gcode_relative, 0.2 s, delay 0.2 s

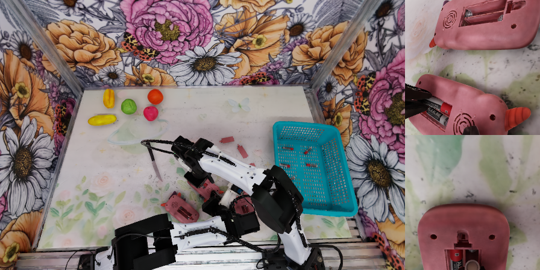R 278 0 37, -1 -1 -100, 75 -66 0, 9. L 222 -49 35, 80 13 -59, -31 -75 -58, 0. Camera 31 6 843, 48 -2 -88, -3 -100 1

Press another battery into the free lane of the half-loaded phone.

T1 G91 G1 X0.3 Y1.3 Z-0.4 A0.3 B-0.2 C0.3 S22.3
